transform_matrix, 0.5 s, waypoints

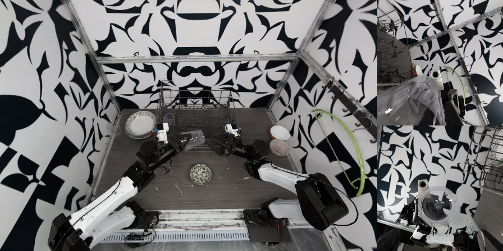R 262 -54 284, 28 95 15, 24 9 -97, 86. L 254 59 334, 63 -77 1, -29 -23 93, 9. Camera -129 63 888, 63 -1 -78, -2 -100 0
right matrix: 0.930 0.244 0.275 0.262 -0.303 0.087 0.949 -0.054 0.208 -0.966 0.155 0.284; gripper: 0.086
left matrix: 0.719 -0.287 0.633 0.254 0.592 -0.225 -0.774 0.059 0.365 0.931 0.008 0.334; gripper: 0.009

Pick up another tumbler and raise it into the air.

right matrix: 0.930 0.245 0.275 0.265 -0.304 0.087 0.949 -0.048 0.208 -0.966 0.155 0.286; gripper: 0.087
left matrix: 0.710 -0.309 0.633 0.255 0.601 -0.203 -0.773 0.058 0.367 0.929 0.042 0.336; gripper: 0.000
